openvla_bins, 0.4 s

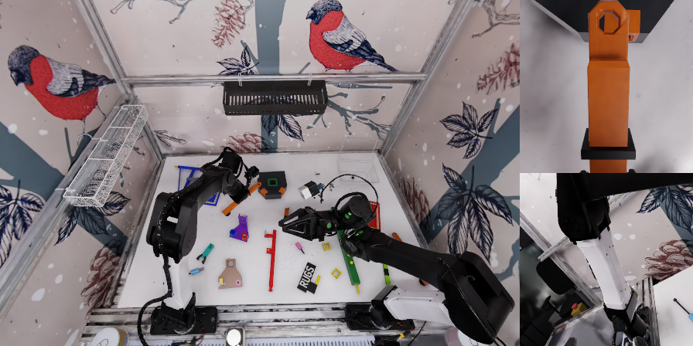R 68 142 628, -98 6 -18, -19 -17 97, 30. L -68 91 952, 30 36 88, 64 60 -47, 18. Camera 876, -1 -65 -76

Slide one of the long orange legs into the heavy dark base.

128 128 128 128 128 128 86 123 150 142 114 122 136 0
